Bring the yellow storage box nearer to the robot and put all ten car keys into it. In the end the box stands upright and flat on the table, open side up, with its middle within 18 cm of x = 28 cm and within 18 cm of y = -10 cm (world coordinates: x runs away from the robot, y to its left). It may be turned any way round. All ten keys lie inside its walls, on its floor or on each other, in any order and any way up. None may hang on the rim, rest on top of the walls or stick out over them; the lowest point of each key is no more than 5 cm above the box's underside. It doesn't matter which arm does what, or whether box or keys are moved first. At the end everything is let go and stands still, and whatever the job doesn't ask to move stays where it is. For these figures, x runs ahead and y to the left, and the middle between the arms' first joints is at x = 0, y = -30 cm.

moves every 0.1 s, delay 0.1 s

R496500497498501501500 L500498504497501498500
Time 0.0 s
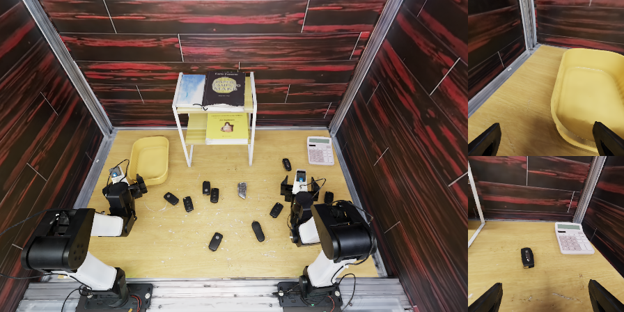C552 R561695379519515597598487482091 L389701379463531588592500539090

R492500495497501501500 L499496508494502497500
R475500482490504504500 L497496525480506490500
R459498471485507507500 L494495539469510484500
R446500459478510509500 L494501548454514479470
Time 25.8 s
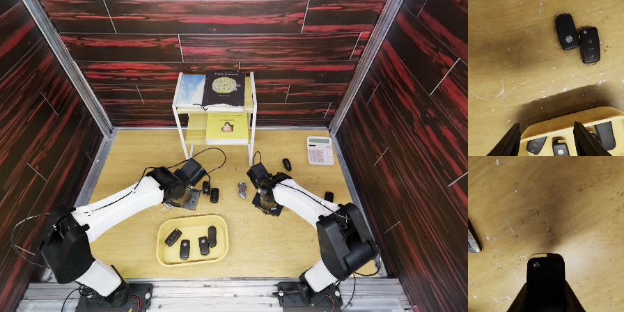C552 R522703350506596527591506459033 L455696357498595531598507483054

R440474453497486496490 L536536567493485483500
R440486456497487496490 L537541567496484482500
R437497461499487496490 L529533550498488485500
R435501464500487497490 L523523535499491488500
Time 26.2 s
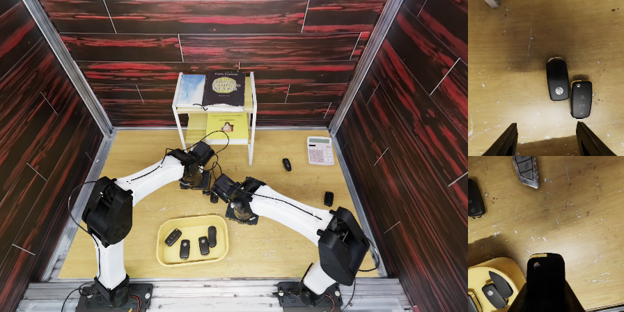C552 R499698335502597524598503480033 L464709376505597525600495498057

R432509466501486499490 L515509519500495491500
R430517467502486500490 L511502513500496493500
R431527469502486500490 L507502509499497495500
R430532471503486501490 L505503507499498496500
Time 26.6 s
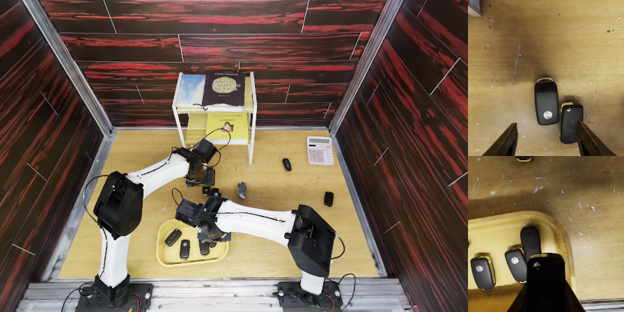C552 R478705322501598522600499500033 L467710379509596527600491501057

R444530481503490503490 L504505506498498496500
R458527489503493504490 L503506505498498497500
R476515498503498504490 L503505505499499497500
R484507503503500504490 L502503504
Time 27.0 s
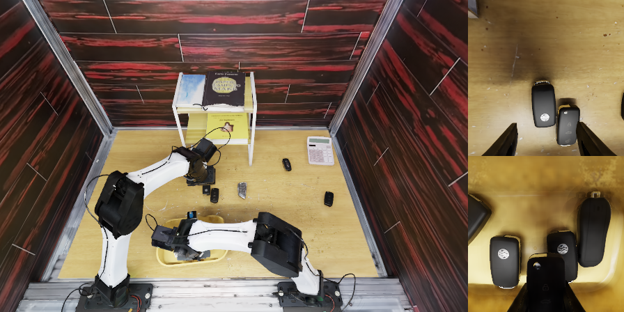C552 R465716315499598522599499511033 L467711380510596526599489502057

R489500504503500503490 L501501502
R492498504503500502490
R495498503
R496498503
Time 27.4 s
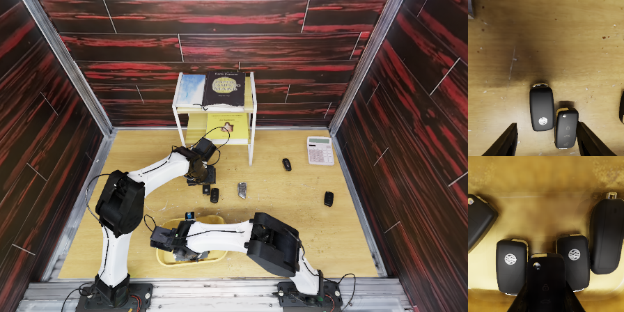C552 R463717315496597523599501511033 L468711381512596526599487502057

R497498503
R497498503
R497498502
R497498501
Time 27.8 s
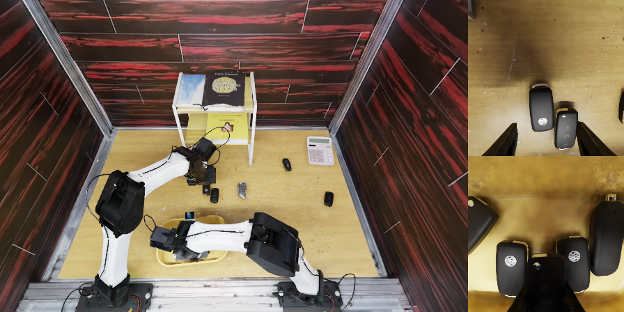C552 R463717316497597524599501511033 L468711381512596526599487502057

R497497500
R499498499
hold
hold
